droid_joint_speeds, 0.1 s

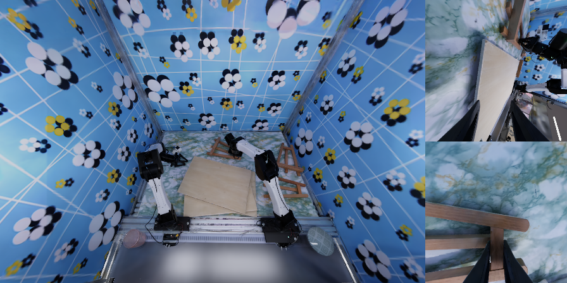R joints 28 138 115 -55 20 49, 477 -111 31, 32 -21 -93, -40 -91 7, 19. L joints 18 129 91 -77 56 29, 369 277 81, 2 -86 -51, 3 -50 86, 47. Camera -114 48 905, 64 3 -77, 1 -100 -3

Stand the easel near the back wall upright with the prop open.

[-0.09, -0.13, 0.17, -0.07, 0.00, -0.42, 1.00, 0.00, 0.00, 0.00, 0.00, 0.00, 0.00, 0.48]
